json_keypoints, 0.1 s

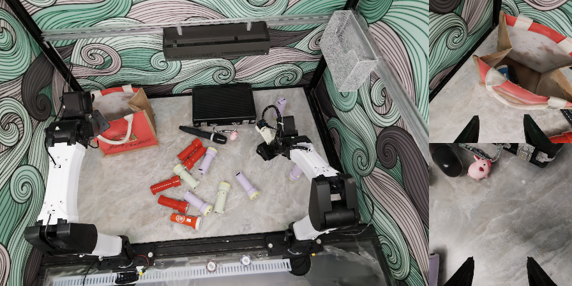R 362 -245 91, 44 27 -85, 48 -87 -3, 57. L 380 358 302, 60 29 -75, 55 -82 13, 46. Camera -111 -27 979, 50 -2 -87, -7 -100 -2
{"right": {"points": [308.3, -278.2, 193.3, 343.1, -211.7, 92.1, 380.2, -278.9, 89.9]}, "left": {"points": [307.9, 324.0, 391.8, 398.0, 331.1, 306.1, 361.3, 385.6, 297.7]}}

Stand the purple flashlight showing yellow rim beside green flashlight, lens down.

{"right": {"points": [286.1, -243.2, 208.8, 303.0, -189.0, 96.5, 337.6, -256.4, 94.8]}, "left": {"points": [307.8, 323.9, 391.7, 397.7, 330.9, 305.9, 361.2, 385.3, 297.5]}}
